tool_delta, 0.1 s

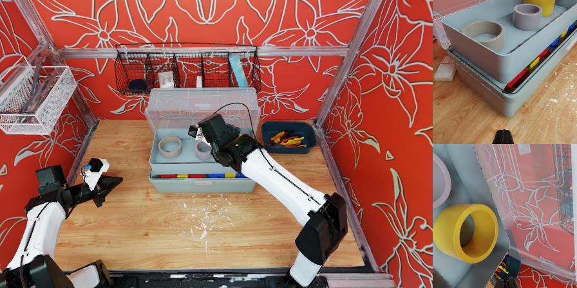R 28 589 537, 7 54 84, 29 -82 50, 0. L -332 681 418, 69 38 62, 67 0 -74, 0. Camera 877, -1 76 64, 100 1 0

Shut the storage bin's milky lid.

R509560515501503495500 L500500500500500500500
